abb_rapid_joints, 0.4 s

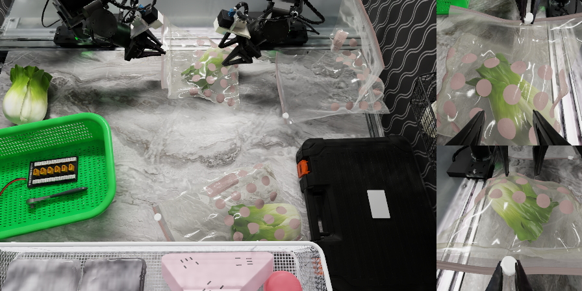R joints 41 67 27 -11 -40 -39, 132 -43 101, -7 81 -59, 100 9 0, 14. L joints -17 49 21 -34 46 53, 140 138 97, 10 -78 -62, -99 -15 3, 58. Camera 677 113 716, -38 0 -92, 1 100 0
T_ROB_R: MoveAbsJ [41.4,67.5,27.0,-10.8,-40.4,-38.6], vmax, fine, tool0;
T_ROB_R: g_MoveTo 13.7;
T_ROB_L: MoveAbsJ [-17.2,49.2,21.2,-34.4,45.9,52.5], vmax, fine, tool0;
T_ROB_L: g_MoveTo 58.0;

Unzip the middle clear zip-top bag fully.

T_ROB_R: MoveAbsJ [33.4,81.5,37.5,-13.8,-45.2,-47.5], vmax, fine, tool0;
T_ROB_R: g_MoveTo 8.1;
T_ROB_L: MoveAbsJ [-17.2,50.0,20.2,-35.1,43.9,53.1], vmax, fine, tool0;
T_ROB_L: g_MoveTo 57.6;
